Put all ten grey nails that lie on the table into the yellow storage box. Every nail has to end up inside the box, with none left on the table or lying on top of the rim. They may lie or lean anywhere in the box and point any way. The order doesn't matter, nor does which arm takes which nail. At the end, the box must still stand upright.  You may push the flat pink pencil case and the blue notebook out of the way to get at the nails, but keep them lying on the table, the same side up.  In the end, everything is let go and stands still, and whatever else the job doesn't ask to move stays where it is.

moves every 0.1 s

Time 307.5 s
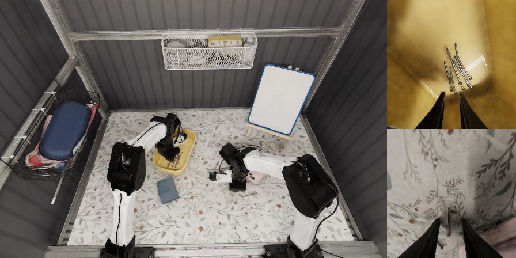C552 R541722342497600501513499599040 L467715373500600499573499432023

R503509496 L497487497
R503509496 L493470492500497500500
R503509496 L489453488501495500500
R504509496 L480439479501490500500
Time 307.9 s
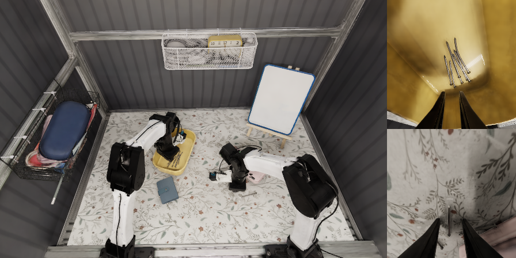C552 R541722342497600501513499599040 L466711371499600496575498433023

R504509496 L473427472503485500500
R503509496498500498460 L462434459503477500500
R503509496498500498460 L454447448502471500500
R503509498499500498482 L447470436499465500500
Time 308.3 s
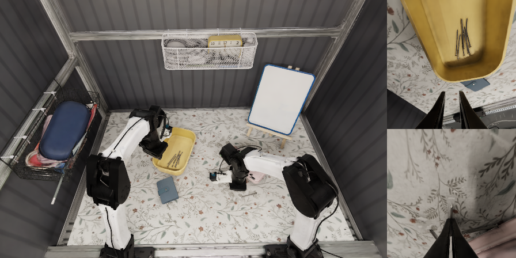C552 R542722341498600500512500599002 L454692361501600500587500451023

R502508499 L444485433498462501500
R502509499 L450493440499463501500
R502509499 L455494447501465501500
R502504499 L468494463503473501500
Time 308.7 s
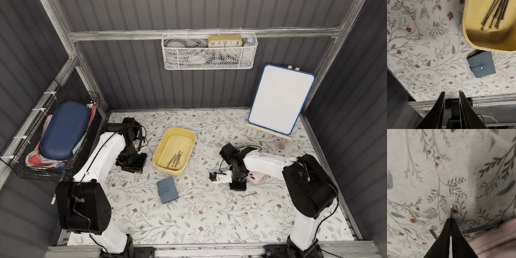C552 R542722341498600500512500599002 L438690343500600497599499486023

R502500499 L478496473503481501500
R502488499 L489497486502489501500
R503476499 L495500491501494501500
R502463500 L497500495501497501500
